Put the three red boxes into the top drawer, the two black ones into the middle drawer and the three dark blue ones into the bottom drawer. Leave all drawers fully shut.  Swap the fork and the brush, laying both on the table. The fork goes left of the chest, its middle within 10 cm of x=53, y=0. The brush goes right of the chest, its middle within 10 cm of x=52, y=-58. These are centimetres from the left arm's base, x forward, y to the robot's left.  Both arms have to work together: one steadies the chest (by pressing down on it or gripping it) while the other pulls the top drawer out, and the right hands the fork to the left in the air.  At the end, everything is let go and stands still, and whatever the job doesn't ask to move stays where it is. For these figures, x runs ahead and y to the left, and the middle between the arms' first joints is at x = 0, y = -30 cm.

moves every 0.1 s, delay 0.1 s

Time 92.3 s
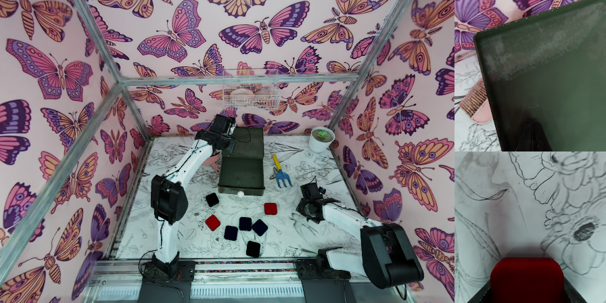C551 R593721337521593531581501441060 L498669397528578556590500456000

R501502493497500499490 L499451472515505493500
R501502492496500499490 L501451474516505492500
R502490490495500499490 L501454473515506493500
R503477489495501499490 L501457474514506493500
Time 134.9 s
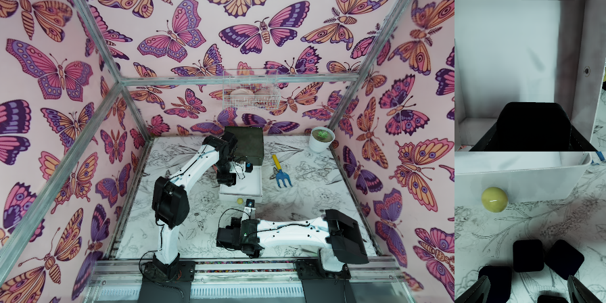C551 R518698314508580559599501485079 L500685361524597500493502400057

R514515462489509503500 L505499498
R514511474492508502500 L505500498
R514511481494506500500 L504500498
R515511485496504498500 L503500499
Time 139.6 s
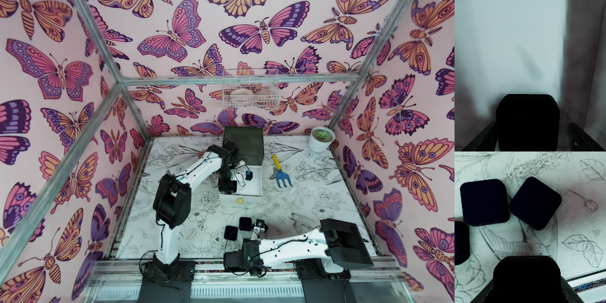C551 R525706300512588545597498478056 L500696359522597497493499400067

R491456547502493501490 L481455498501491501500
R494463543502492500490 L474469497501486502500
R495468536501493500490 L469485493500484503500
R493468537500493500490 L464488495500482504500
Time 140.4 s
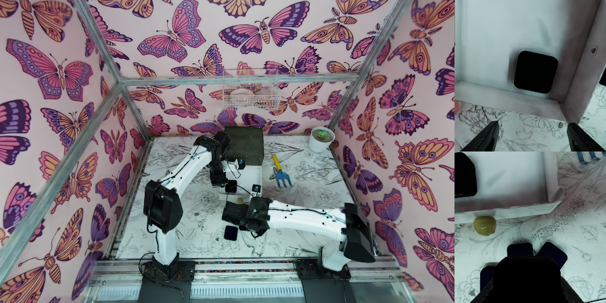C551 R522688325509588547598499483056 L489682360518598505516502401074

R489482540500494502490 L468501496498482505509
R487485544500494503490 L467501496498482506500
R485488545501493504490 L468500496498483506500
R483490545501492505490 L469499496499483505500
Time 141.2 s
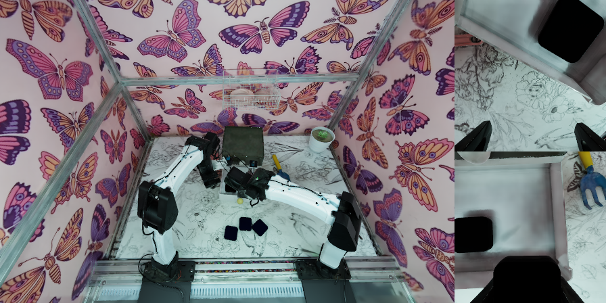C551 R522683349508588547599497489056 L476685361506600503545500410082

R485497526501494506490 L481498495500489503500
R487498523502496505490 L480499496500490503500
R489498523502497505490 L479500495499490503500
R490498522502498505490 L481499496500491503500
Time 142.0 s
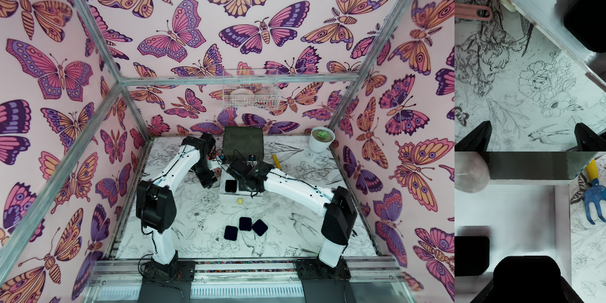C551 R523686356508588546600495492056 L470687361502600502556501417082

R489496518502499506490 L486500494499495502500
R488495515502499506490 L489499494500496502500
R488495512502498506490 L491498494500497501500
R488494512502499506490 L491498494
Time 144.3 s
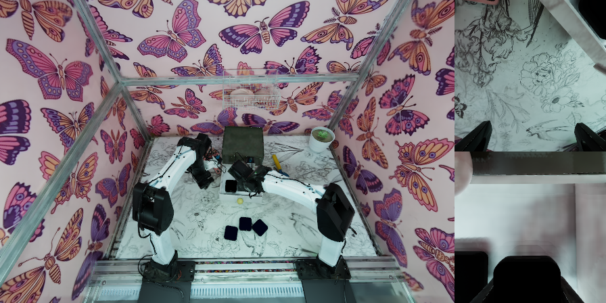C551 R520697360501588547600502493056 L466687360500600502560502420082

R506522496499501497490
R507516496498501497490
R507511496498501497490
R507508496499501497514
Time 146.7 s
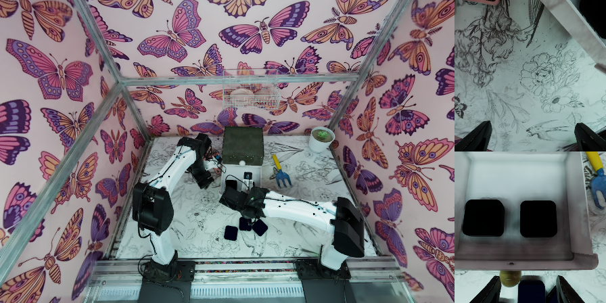C551 R515688339504578562600501493057 L466687360500600502560502420082

R483504491511503505500
R487505494509503503500
R493508498507502500500
R498509501506502499500
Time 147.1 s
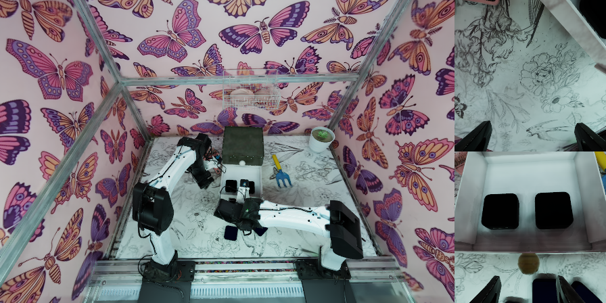C551 R510690336501574568600505492057 L466687360500600502560502420082

R500509502505501498500
R500509502505500497500
R499508501504500497500
R500507501504499496500
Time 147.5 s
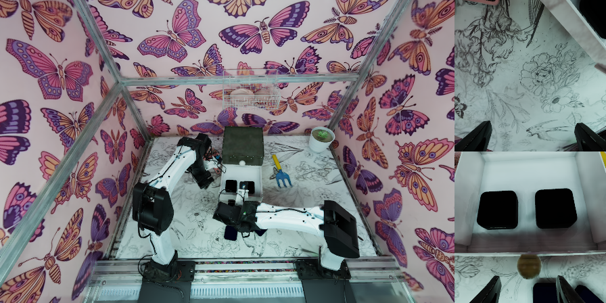C551 R511694337503572569600504491057 L466687360500600502560502420082

R500507500504499496500
R500506500504499496500
R500503500503499497500
R500501499503499497500
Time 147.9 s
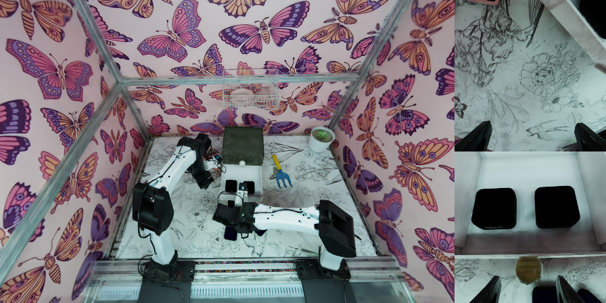C551 R511696337504571570600503491057 L466687360500600502560502420082

R500499498503499497500
R501499498502499497500
R501499498502499497500
R501499498502499498500
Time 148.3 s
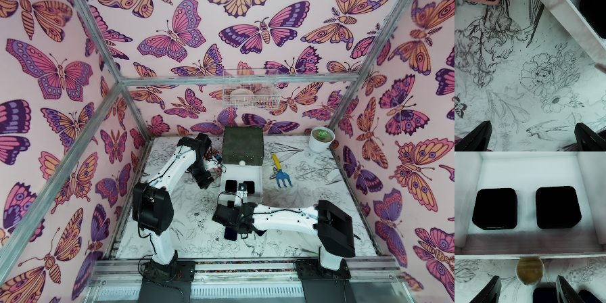C551 R510696337504570571600503491057 L466687360500600502560502420082

hold
R502500500
hold
hold
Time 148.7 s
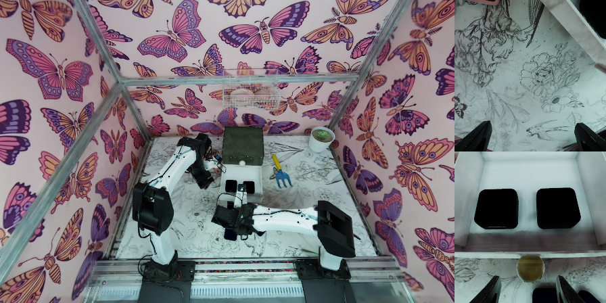C551 R510696337505569572600502492057 L466687360500600502560502420082

hold
R497503508499499502500
R493504517500498504500
R492503529501499505500
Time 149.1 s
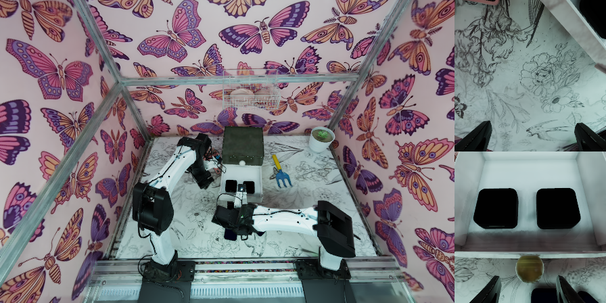C551 R510696338504569572600501494057 L466687360500600502560502420082

R492501539503499506500
R494499544506499505500
R495496547509499504500
R495494544510499504500
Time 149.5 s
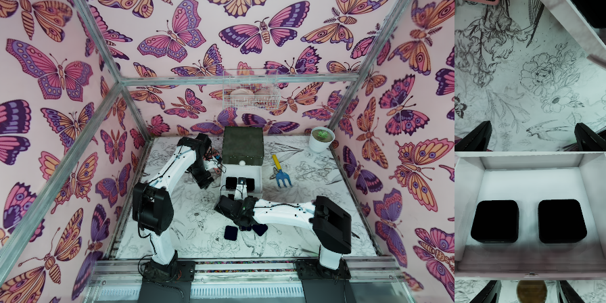C551 R511697349504566575600502493057 L466687360500600502560502420082

R495492546511500503500
R496490549513500503500
R496489544512500503500
R496486547513500504500
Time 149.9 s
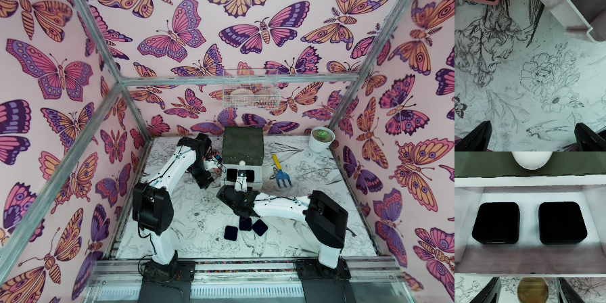C551 R512698362505559581600502493057 L466687360500600502560502420082

R496484548514500504500
R496483546514500505500
R497485545512500504500
R497485544510499504500
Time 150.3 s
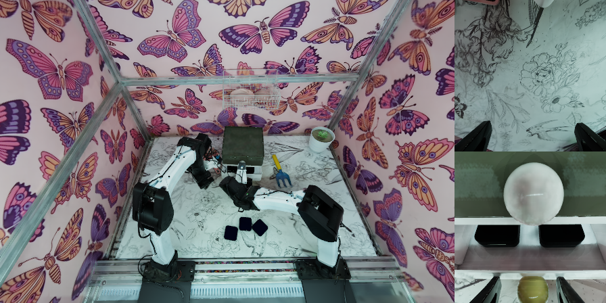C551 R513697373505552585600501493057 L466687360500600502560502420082

R500491534506499502500
R501496526503500500500
R497493517503499502500
R494491512503499504500
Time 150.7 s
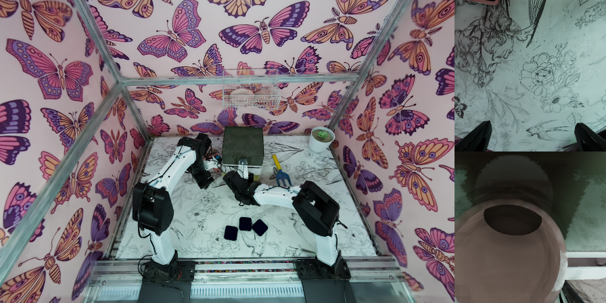C551 R516699379509550586600495493056 L466687360500600502560502420082

R493489511503499505500
R493488511503500506500
R494488511503500507500
R493488511503500507500
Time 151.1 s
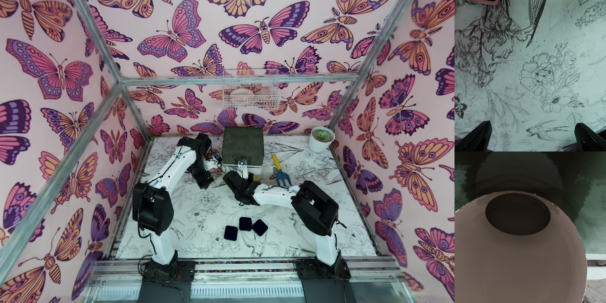C551 R515699380509550586600495493056 L466687360500600502560502420082

R496490510503500506500
R497493508502500505500
R498496490501500503500
R498496475501500504500
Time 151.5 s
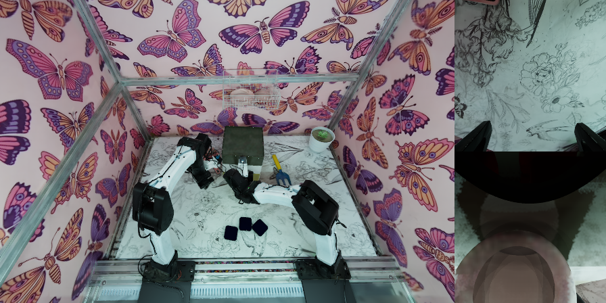C551 R515698381508549587600497492056 L466687360500600502560502420082

R498496474501500503500
R508489467504499504500 L499500501
R515477465508498506500 L499500502
R516475472508499506500 L499500502
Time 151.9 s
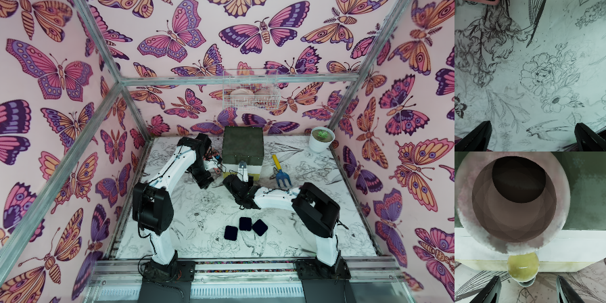C551 R517700373506549587600497494056 L466687360500600502561502420082

R522471483509499506493 L509502499502503500500
R528474491509499506493 L518504495503507499500
R537482491507499503500 L523505492504508499500
R539481492507499502500 L531504486504512499500
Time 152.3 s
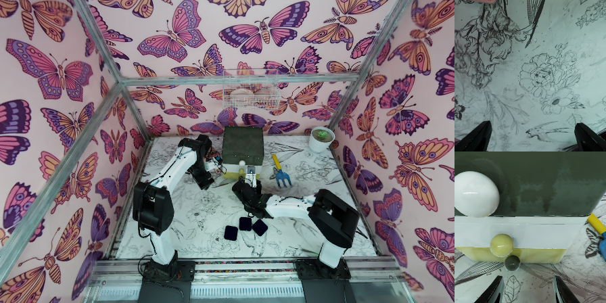C551 R526695368504543590600501495050 L468690358500600501558501419082

R537480493507499502500 L536501483505514498500
R535482490506498502500 L537499480506515498500
R534484489506498501500 L538498479506515497500
R534485489505498501500 L538498478505515497500
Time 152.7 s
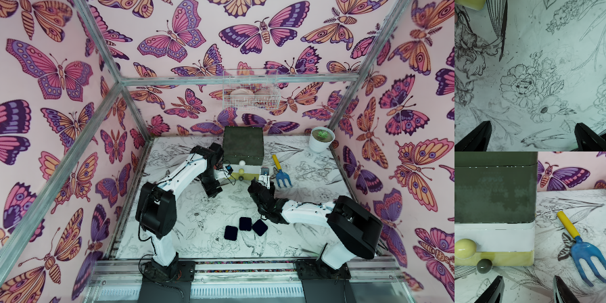C551 R539691366506538592600501493050 L479694351500600501546501411082

R534487488505497501500 L538499478505515497500
R533487490505497501500 L538502477504515498500
R530487491505497501500 L537504477503515498500
R528486493505497501500 L537506477503514498500
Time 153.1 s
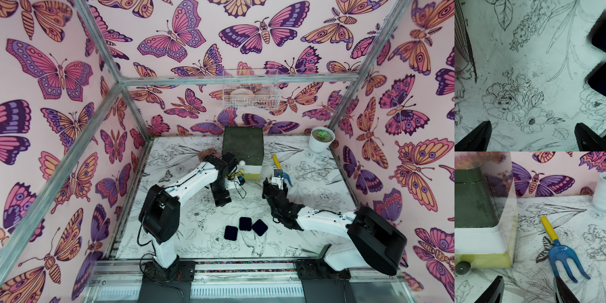C551 R551688364507534594600500492050 L490698343500600501531501405082

R517490494504496501500 L526503485502510498500
R521492492504496500500 L527505483502510499500
R526494491504497500500 L530506481501511499500
R536494489504498499500 L535510476501513499500
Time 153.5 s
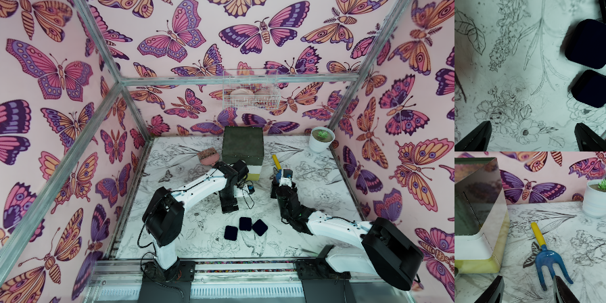C551 R560686362508531595600500492050 L499699338501600502519502402082

R524493492503498500500 L539511472501515499500
R509495494502496501500 L537509475501514499500
R498501496500496501500 L533506479501512498500
R497505496499496500500 L525503487502508498500
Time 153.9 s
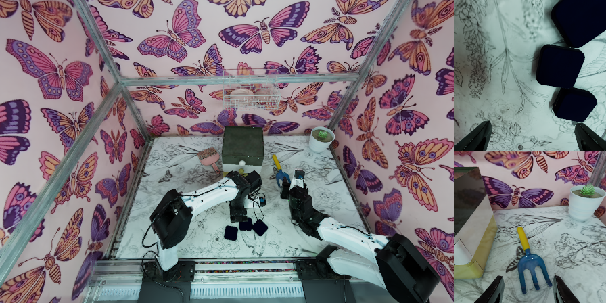C551 R568683362510528596599500490050 L509703328501600501504501400082

R497504495499497500500 L520503491502506498500
R497504495499497501500 L517504493501505498500
R498504495499497501500 L516507492501505499500
R498504495499497501500 L514507492501505499500
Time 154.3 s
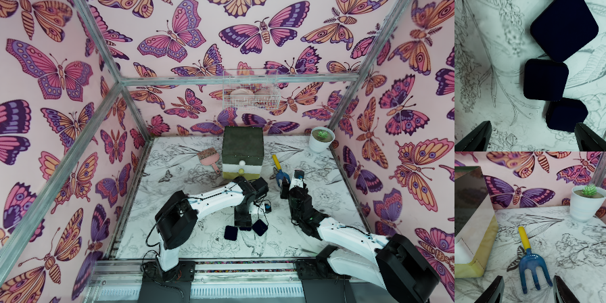C551 R567683362509528596600500491050 L513705326501600502499502400082

R498503496 L513506492501505499500
R499502497 L510505493501504499500
R499502498 L508507493500504500500
R500502499 L507508492500504501500
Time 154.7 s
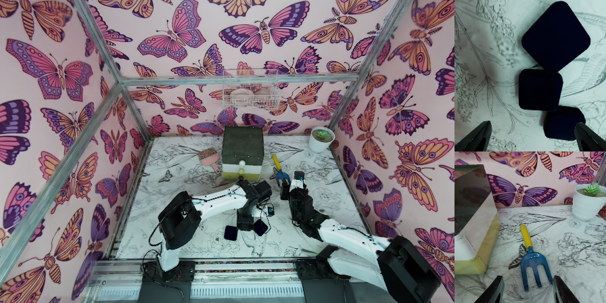C551 R567684361507528596600501493050 L515707324502600502496502400082

L507508492500504501500
L506506493500504500500
L505504495
L503502496
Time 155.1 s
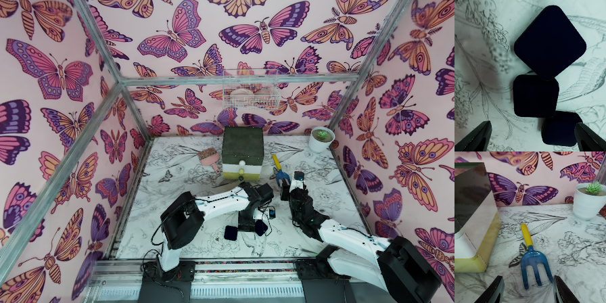C551 R567684360507529596600500493050 L516709323501600502494502400082

L503501496
L503501496
L503501496
L503501497
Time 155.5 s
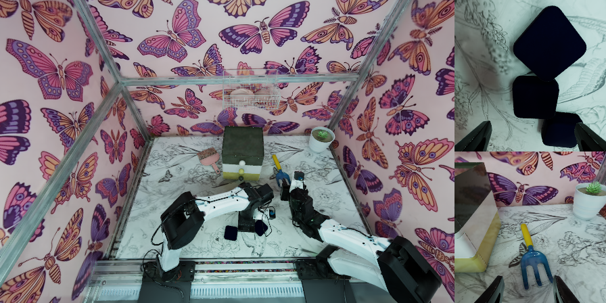C551 R567684360507529596600500493050 L517709323501600502493502400082

L502501498
hold
hold
hold
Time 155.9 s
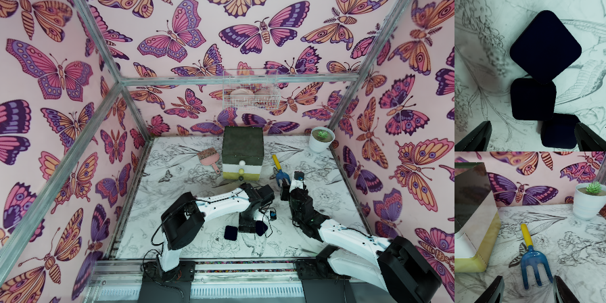C551 R567684360507529596600500493050 L517709322502600502492502400083

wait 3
L505509504502499498500
L510518509503499495500
L506530509503498496500
L502536508502498497500
L498528505501498499500
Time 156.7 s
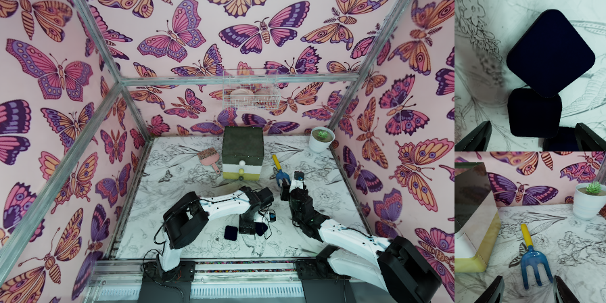C551 R567684360507529596600500493050 L517718322502600502492502400083

L497518504500498500500
L499506504500499500460
L498502504500499500460
L498502504500499501460
